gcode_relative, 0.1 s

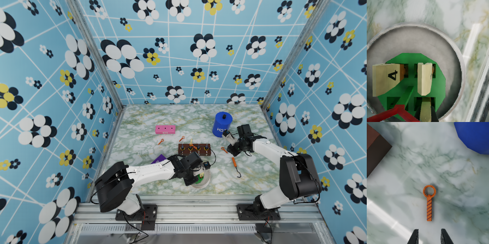R 329 -216 56, 33 26 -91, 62 -78 0, 23. L 158 11 68, 12 -38 -92, -95 -30 0, 8. Camera -116 65 884, 62 0 -78, 0 -100 -1

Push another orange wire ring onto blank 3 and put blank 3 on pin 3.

T1 G91 G1 X2.5 Y0.5 Z-5.4 A0.0 B0.0 C0.0 S24.0
T2 G91 G1 X0.0 Y0.0 Z0.0 A0.0 B0.0 C0.0 S0.0
